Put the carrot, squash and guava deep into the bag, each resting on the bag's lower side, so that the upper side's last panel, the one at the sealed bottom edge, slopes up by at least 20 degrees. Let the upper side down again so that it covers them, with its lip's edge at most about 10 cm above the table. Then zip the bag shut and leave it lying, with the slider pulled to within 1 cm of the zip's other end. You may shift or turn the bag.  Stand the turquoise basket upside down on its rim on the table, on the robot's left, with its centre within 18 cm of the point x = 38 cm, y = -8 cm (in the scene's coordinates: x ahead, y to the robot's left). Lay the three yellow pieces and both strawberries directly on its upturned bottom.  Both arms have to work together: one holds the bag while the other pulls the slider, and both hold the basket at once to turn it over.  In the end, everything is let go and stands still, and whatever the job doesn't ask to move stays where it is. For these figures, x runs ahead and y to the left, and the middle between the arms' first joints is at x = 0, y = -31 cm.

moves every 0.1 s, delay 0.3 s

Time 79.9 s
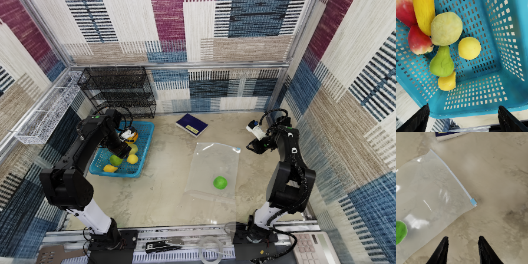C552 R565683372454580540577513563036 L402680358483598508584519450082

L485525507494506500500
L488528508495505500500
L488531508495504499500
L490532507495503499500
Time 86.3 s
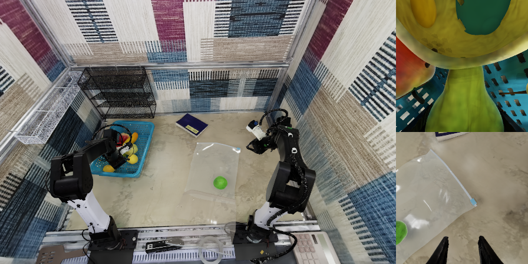C552 R565683372454580540577513563036 L382716365469594517572534440071

L501500499499500500492
L501500499499500500492
L500500499500500500495
L500500499500500500506
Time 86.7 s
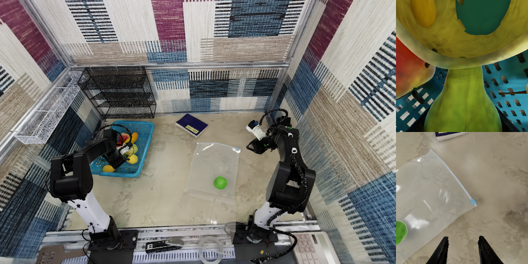C552 R565683372454580540577513563036 L382716365469594517572534440065

L503478498
L505455497
L507434497500503498500
L510417501502506496500
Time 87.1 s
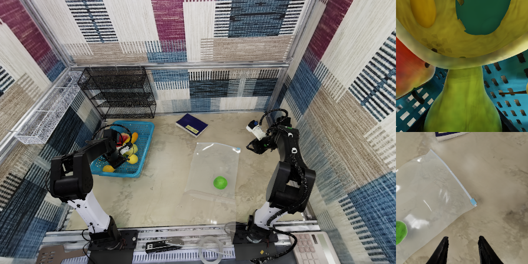C552 R565683372454580540577513563036 L382716365469594516572534439065

L510430501505505496500
L514431498504508495500
L518433492501509493500
L532430491501511491500
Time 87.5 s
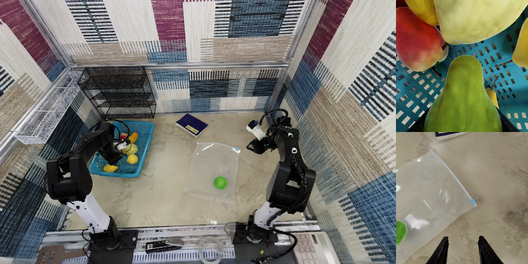C552 R565683372454580540577513563036 L381699365469594513571532437065

L545429490502512491500
L556452483501512491500
L561469481501511491500
L558482480502508491500
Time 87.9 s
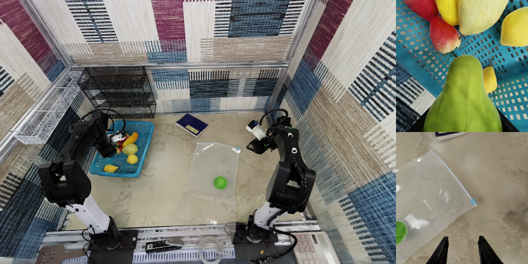C552 R565683372454580540577513563036 L385683364472595512568529432065

L540485487504503492500
L539488488504502491500
L542490489505503491500
L550491487505504491500
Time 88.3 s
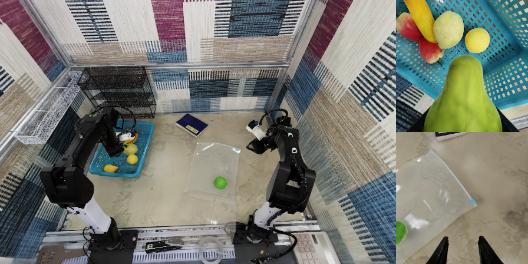C552 R565683372454580540577513563036 L401679359477597510559522423065

L542489490506503492500
L542488491506502491500
L543490490505502491500
L549492488505503490500
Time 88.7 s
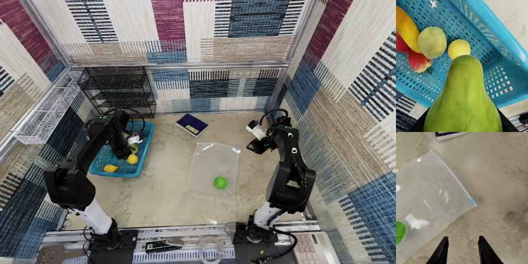C552 R565683372454580540577513563036 L412681357480597509556519419065

L541490490505503491500
L541491490505502490500
L543490490504502490500
L550492488504503490500
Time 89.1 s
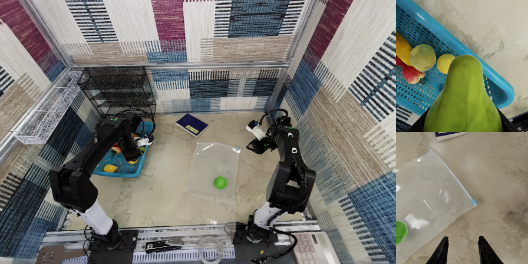C552 R565683372454580540577513563036 L421682355482598510553518417065

L541492489503503490500
L541494490502502490500
L543496490502502490500
L551497489501503490500
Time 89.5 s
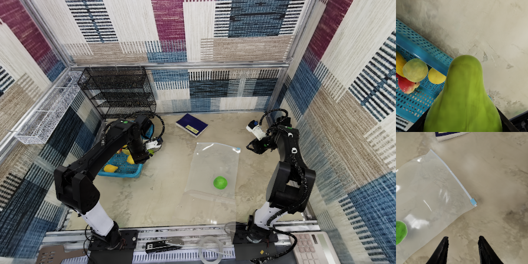C552 R565683372454580540577513563036 L434682352485598511548517414065

L544496492501503491500
L544495493501502490500
L545494493502502489500
L552493492502503488500
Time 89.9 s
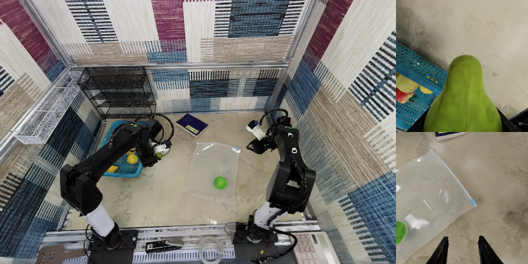C552 R565683372454580540577513563036 L444684348487599510544514412065

L545492493502503489500
L546493493501502489500
L547493492501502489500
L554494491501503488500
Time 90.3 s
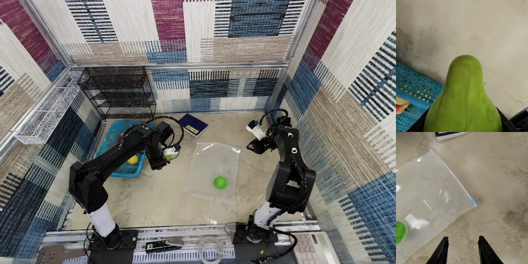C552 R565683372454580540577513563036 L453686346489599509542513410065

L545493490501503489500
L545492490500503488500
L547492491500503488500
L555492490500504488500
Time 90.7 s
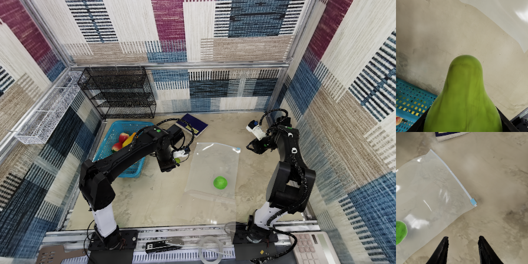C552 R565683372454580540577513563036 L466688344492599509537511408065

L545492489499503489500
L545493487498503489500
L546492487498503489500
L554492487499504488500
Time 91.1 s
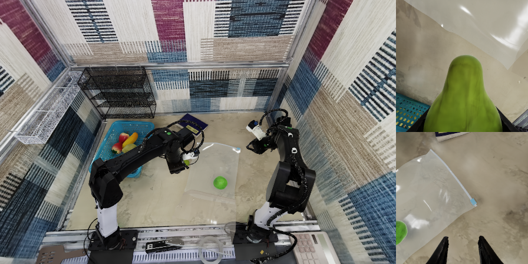C552 R565683372454580540577513563036 L477689343496600509533509406065

L544492486498504489500
L542497484497504490500
L542501486497504489500
L548505486498505489500
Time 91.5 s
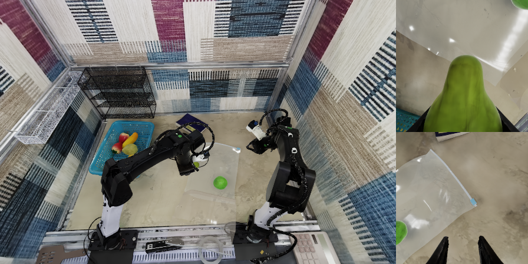C552 R565683372454580540577513563036 L487691342499600508530508405065

L544516486497506489500
L540522488497506487500
L533524492497505487500
L526517494498504488500
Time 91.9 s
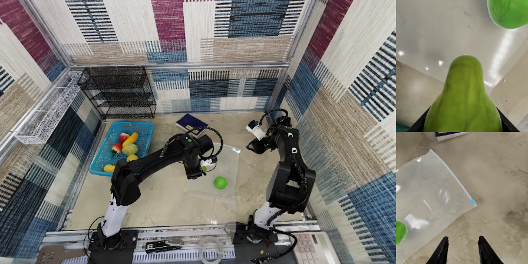C552 R565683372454580540577513563036 L495696339500600506526505404065

L524514495499504489500
L521511495499504489500
L520510495499503490500
L519509495499503491500
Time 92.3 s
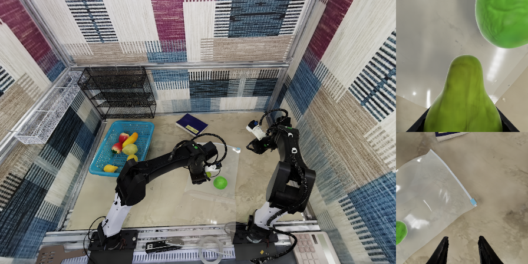C552 R565683372454580540577513563036 L500707337503600504524503403065

L519506495499503491500
L517504494499503491500
L517502494499503491500
L517501494499503492500
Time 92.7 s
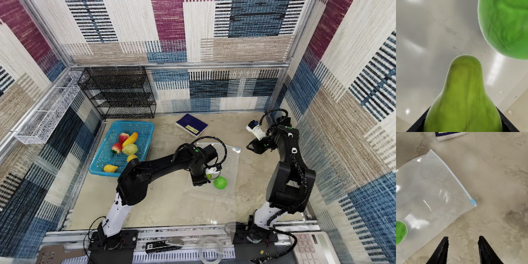C552 R565683372454580540577513563036 L501713338505600504523503403065

L517500494499503492500
L516501493498503492500
L515499492498503492500
L515496492498503492500
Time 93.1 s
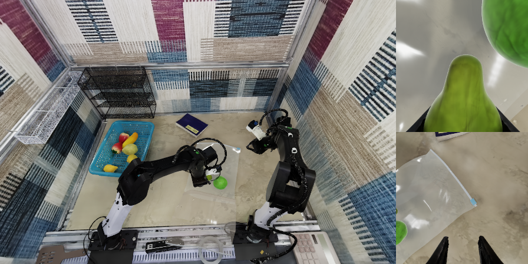C552 R565683372454580540577513563036 L501715338505600505523503403065

L515495492498503493517
L515494492498503493517
L514494492498503493511
L512494493498503494500
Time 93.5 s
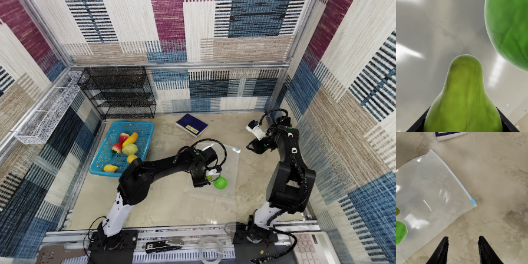C552 R565683372454580540577513563036 L502717338506600505523503403070

L509494495499502495500
L506493497500501496500
L503494499
L501493500
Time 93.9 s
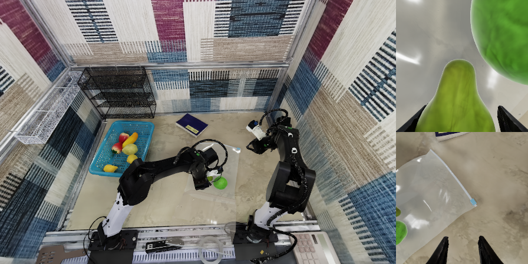C552 R565683372454580540577513563036 L504717337510599503521500402081

L501492502
L501492502
L500492502
L500493502
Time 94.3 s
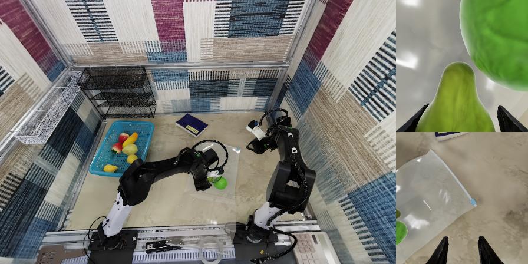C552 R565683372454580540577513563036 L505718336511599502521499402081

L500496501
hold
L499502501
L499502501
